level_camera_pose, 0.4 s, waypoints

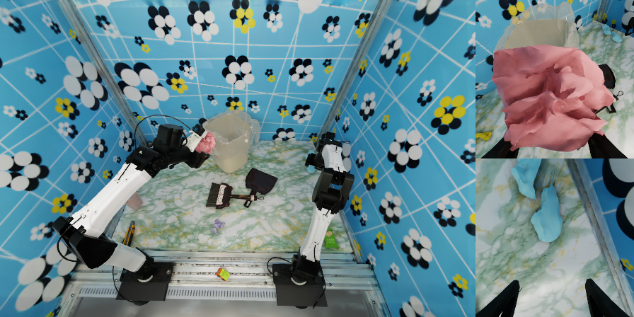R 412 782 591, 12 96 25, 90 0 -44, 74. L -153 536 493, 43 60 67, 77 14 -62, 71. Camera 874, -1 76 65, 100 1 0
R603695398512596525590500456074 L462634373543560567577514438071

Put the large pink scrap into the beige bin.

L471625396546532583586507449067
